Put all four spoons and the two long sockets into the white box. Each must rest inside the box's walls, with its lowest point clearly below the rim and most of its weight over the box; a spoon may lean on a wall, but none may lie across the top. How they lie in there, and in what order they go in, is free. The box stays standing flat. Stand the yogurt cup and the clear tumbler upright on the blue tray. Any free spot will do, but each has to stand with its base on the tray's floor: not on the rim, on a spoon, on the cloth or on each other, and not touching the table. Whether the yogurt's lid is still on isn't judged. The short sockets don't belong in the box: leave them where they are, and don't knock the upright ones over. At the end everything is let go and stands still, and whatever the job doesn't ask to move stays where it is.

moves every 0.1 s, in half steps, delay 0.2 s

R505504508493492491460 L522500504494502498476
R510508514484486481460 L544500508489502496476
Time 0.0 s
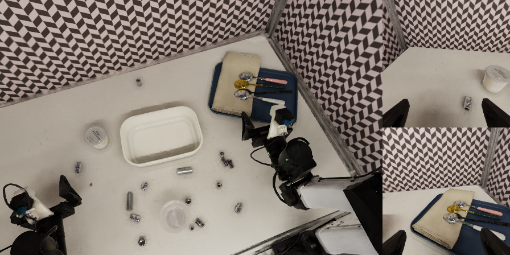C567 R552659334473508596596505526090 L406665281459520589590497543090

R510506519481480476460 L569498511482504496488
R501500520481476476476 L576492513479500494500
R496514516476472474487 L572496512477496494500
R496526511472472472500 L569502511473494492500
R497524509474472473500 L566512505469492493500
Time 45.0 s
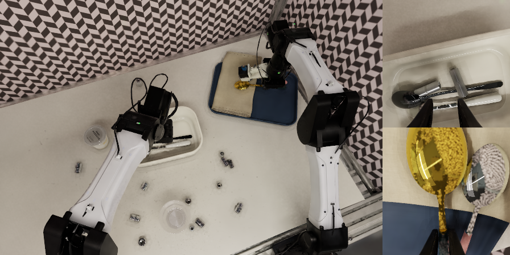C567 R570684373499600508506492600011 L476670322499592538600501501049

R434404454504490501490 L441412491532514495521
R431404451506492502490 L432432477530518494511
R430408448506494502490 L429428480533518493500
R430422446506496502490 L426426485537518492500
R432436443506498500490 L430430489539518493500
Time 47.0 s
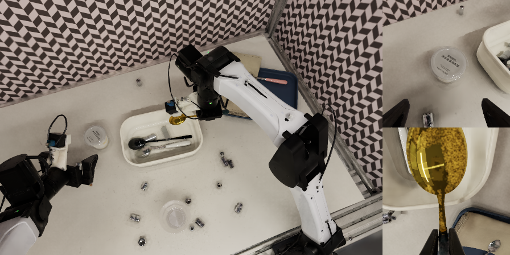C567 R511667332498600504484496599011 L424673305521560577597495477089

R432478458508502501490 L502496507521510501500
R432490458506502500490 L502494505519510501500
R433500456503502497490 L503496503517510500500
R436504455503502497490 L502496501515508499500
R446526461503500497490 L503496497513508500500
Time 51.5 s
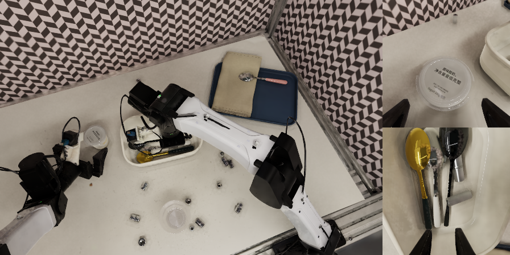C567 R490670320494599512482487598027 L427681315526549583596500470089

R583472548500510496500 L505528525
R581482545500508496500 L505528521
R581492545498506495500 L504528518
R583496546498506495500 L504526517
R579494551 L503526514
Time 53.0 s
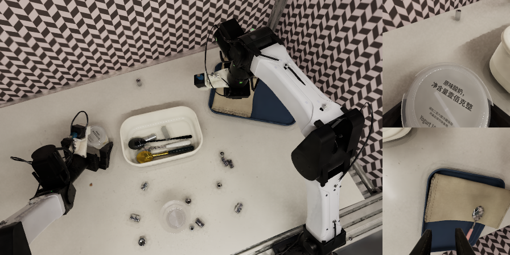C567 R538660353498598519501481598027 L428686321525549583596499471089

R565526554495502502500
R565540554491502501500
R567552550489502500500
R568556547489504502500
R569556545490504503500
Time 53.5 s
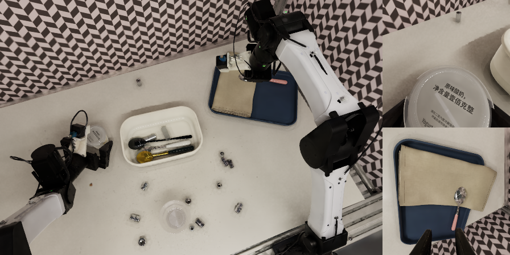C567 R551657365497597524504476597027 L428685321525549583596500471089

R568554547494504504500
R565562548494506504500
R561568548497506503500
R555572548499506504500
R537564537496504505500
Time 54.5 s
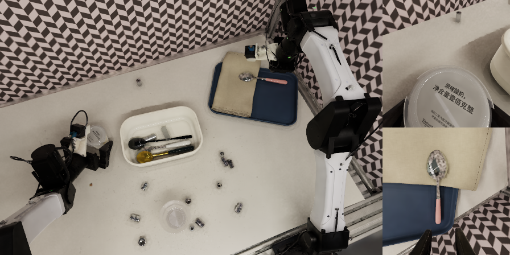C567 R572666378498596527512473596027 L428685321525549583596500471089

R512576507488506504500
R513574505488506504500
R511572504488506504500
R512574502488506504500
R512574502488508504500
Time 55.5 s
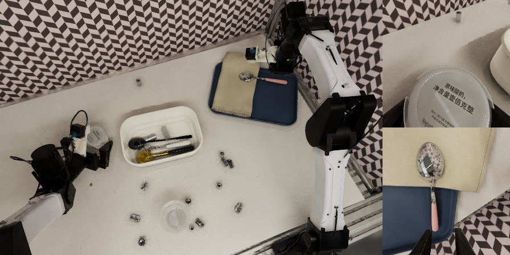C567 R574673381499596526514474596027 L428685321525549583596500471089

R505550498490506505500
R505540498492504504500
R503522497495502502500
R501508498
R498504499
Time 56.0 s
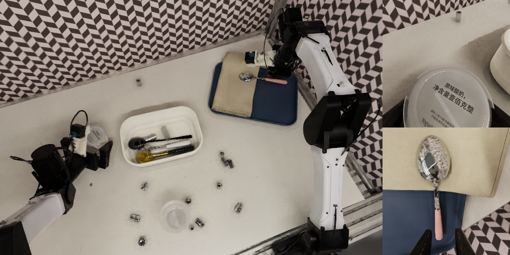C567 R575679381498598522516478596027 L428685321525549583596499471089

R498504499
R498504499
hold
hold
hold
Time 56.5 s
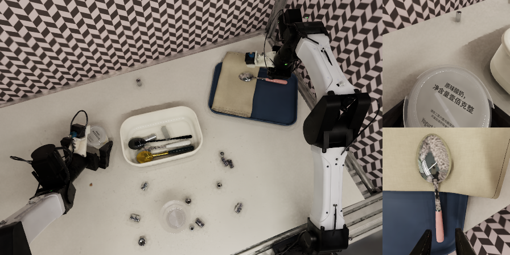C567 R575680380498598521516479596027 L428685321525549583596499471089

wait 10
R502514501
R502528501498498499500
R503538499
R501540496494498500500
R502542494494498500500
R501536496494498498500
R501532496
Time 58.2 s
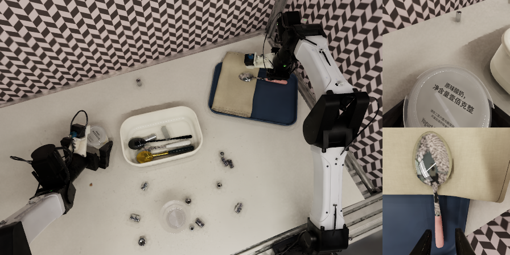C567 R575684381498598521516480597027 L428685321525549583596499471089

R501532496496496499500
R502534494494496498500
R503532493494496498500
R503526493494498500500
R503520493
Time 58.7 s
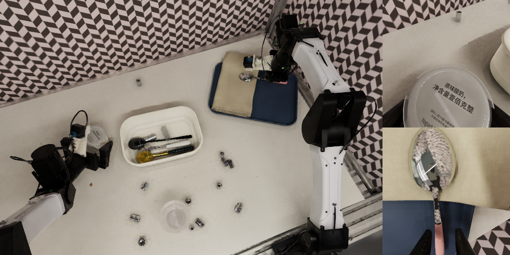C567 R575687381498598520516480597027 L428685321525549583596499471089

R503516493
R502514494
R502512494
R502512494
R502510494
R502510494
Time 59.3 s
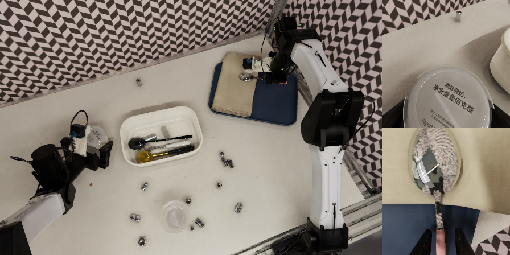C567 R575688381498598519515481597027 L428685321525549583596499471089

R501508496
R501504496
hold
hold
hold
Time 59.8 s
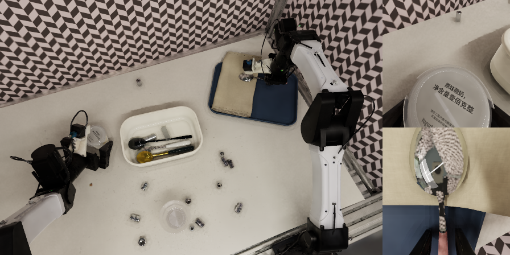C567 R575690380498598518515483597027 L428685321525549583596499471089

R499496502
R499496502
R499496502
R499496502
R499496502
R499496502
R499496502
R499496502
hold
R499496502
hold
R499496502
R499496502503500499473 L500500500500502500460
R499496502503500499473 L500500500500502500460
R500498500503500499491 L500500500500502500460
R500498500500500500491 L502500501500502500460
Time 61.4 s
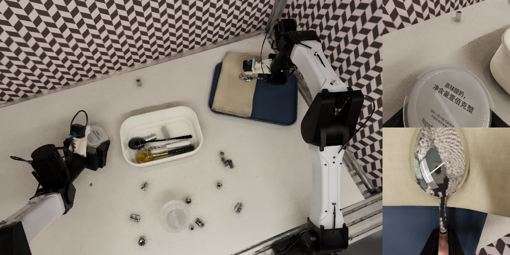C567 R575690380498598518515483597010 L428686321525550583596499471055

R500498500500500500491 L502500501500502500460
L502500501500502500460
R500494500 L502484501500500500490
R500494500 L502470501500498500490
R491450495503494499491 L502430488500492500490
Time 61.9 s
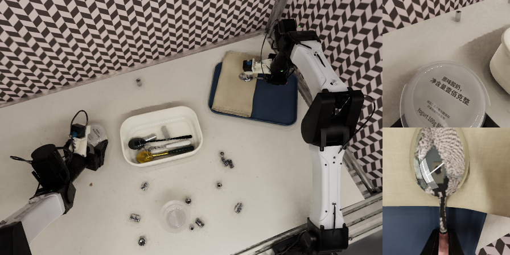C567 R575690380498598518515482597010 L428686321526550583596499471055

R482408491504488500491 L502390477502486501490
R466388483506486500491 L509392452504484501490
R451382476506486500491 L514414433508484501490
R439394462502486501491 L516458416504484500490
R429406456502486501491 L514490411500484500490
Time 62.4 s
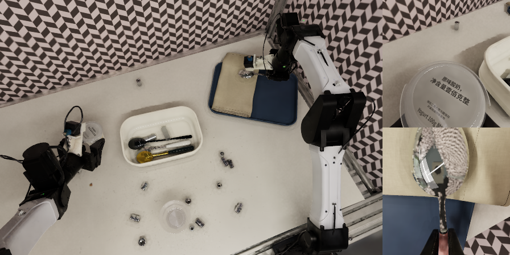C567 R573681380497598519511481598010 L430672315522549584597500475055

R428414454500490500491 L512484417504484501490
R431420449500492500491 L509466424512484502490
R430432448500494500491 L507468434516484504490
R430438448 L505480440518486504490
R430446446503498499491 L506496443516486504490
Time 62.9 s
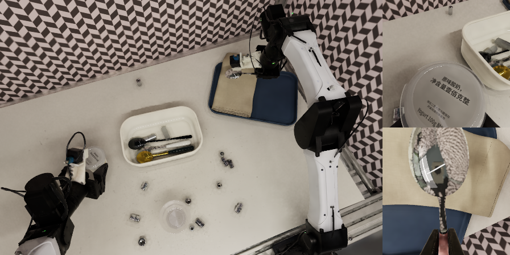C567 R557671373495598518501482598010 L435675295517555582598497482055

R430452446503498499491 L500504466516488504490
R429458450 L495502490518490504490
R431460455506500500491 L491498512521492506490
R431464457506500500491 L491502514519494505490
R430466459508500501491 L492504510516494504490
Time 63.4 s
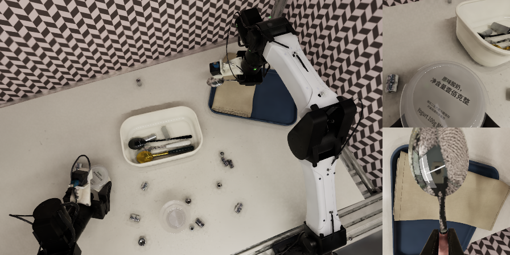C567 R541667362495599515496484599010 L436681286514555583599498485055

R429464461508502501491 L494496511516494504490
R430466459508502501491 L494490511516494504490
R427466460508500501491 L495492509514496503490
R430466459508500501491 L494494504512496502490
R430466459507500503491 L495496502510496502490
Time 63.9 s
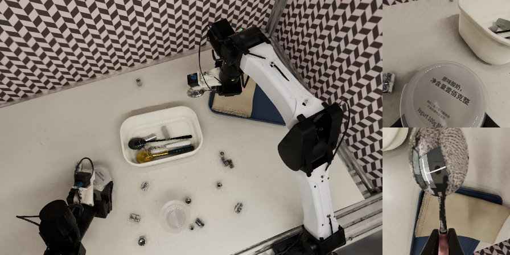C567 R525667353495599515492485598010 L436685287513553584599499486055

R429466461507500503491 L496498499508496501490
R429466461507500503491 L497500497506496500490
R427468462507500503491 L495500496504496500490
R427480460506500500491 L496500494
R430494459504502500491 L496500494
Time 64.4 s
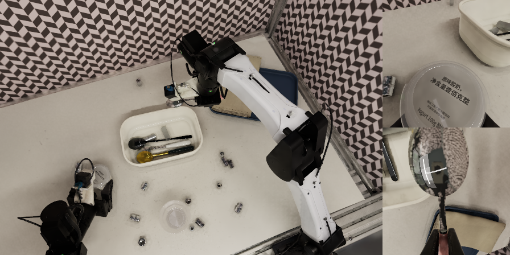C567 R509663344492598518487481597010 L436685288512550586599500486055

R431512457503502499491 L498500493
R432522458503500499491 L498500493
R431520462504500501491 L498500493
R436536470504500500491 L498500495
R440552478503498499491
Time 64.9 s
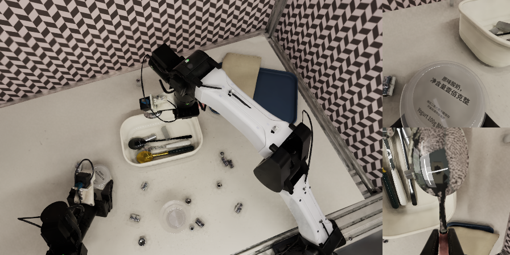C567 R494663334489598519483479596010 L436686287512550586599500486055

R447562487
R463554495
R480552501501500496491
R492550505
R496550505500500496491
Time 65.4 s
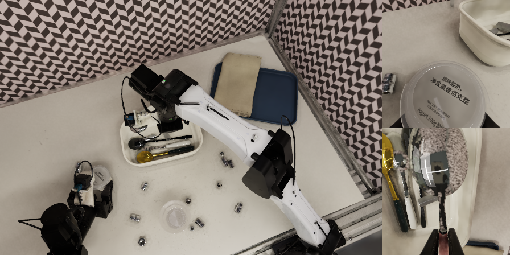C567 R484671329489598519480479596010 L436686287512549586599499487055

R495544507
R491532507
R493534506501498496491
R496534505
R496532505
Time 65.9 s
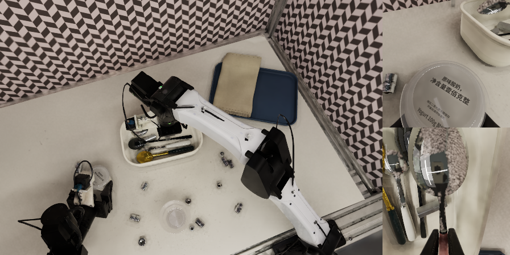C567 R484677329490598518480481596010 L436686287511549586599500487055

R497534503
R499536502
R499530502
R497520503
R496512505
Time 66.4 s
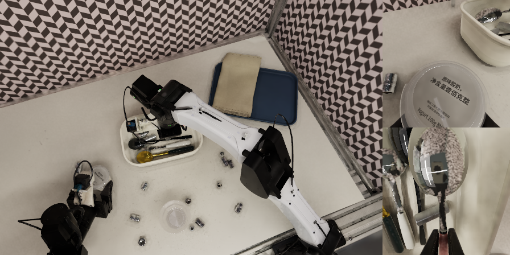C567 R484681329491598517480481596010 L436686287511549586599500487055

R497512503
R497512501
R497512501
R497512501
R497510501
R497504501
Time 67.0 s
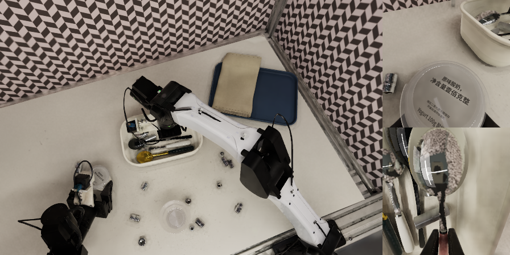C567 R484682329491598517479481596010 L436686287511549586599500487055

R497496503
R497490503
R497490503
R499494502
R500496500
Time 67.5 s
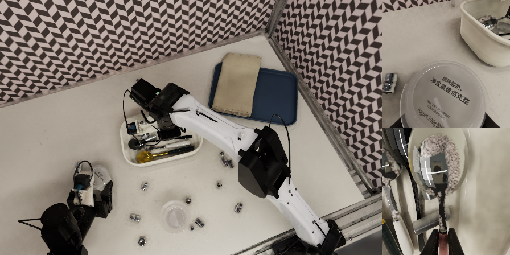C567 R484683330492598518479481596010 L436686287511549586599500487055

hold
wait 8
R502498501500498500514 L500498500500500500536
R500498500500498500514 L500498500500500500536
R500498500500500500512 L500498500500500500530
hold
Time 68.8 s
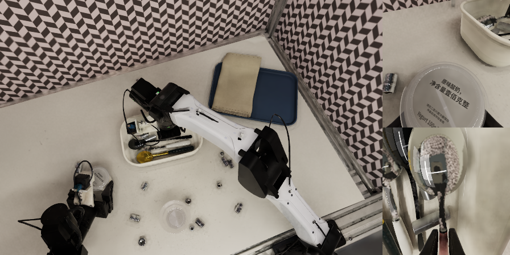C567 R484683330491598518478481596022 L436686287511549586599500487088

hold
hold
hold
R500466500496500505500 L498480489
R500436500494502511500 L496462475
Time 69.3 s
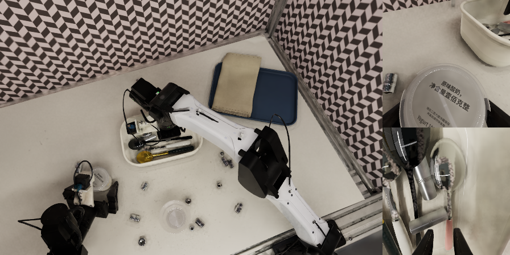C567 R484683330491598518478481596023 L436686287511549586599500487089

R501396496493502519500 L495430451
R504378482488502521500 L494414430
R516380468485504522500 L475438424490494498500
R520380458486504525500 L463476428484490496500
R521394448485504524500 L454518434475486493500
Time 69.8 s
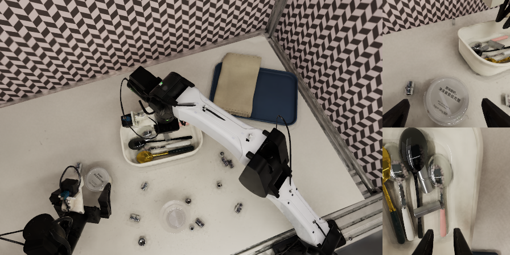C567 R482668330482597517480480596023 L433665281508539592599504490089

R522416436482504525540 L443536440474480490500
R523436427482506525540 L435528450481478493500
R523450421484506526540 L428520458487474495500
R514456422489506530528 L424514463491474497500
R507460424492506533518 L423506465495474496500
